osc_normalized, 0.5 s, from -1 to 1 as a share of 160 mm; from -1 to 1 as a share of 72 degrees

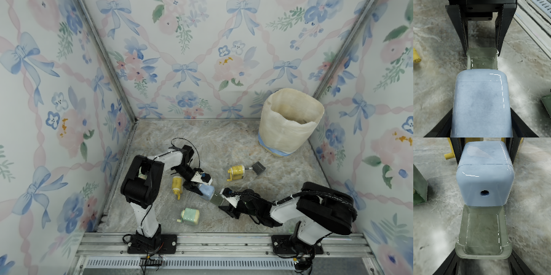R 173 -4 22, 36 75 -56, 89 -45 -1, 53. L 227 94 61, -35 -63 -70, -88 47 1, 54. Camera -123 75 882, 63 0 -78, 0 -100 0

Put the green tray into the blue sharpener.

[-0.001, 0.006, 0.000, 0.000, 0.000, 0.000, 0.17, 0.000, 0.000, 0.000, 0.000, 0.000, 0.000, 0.14]
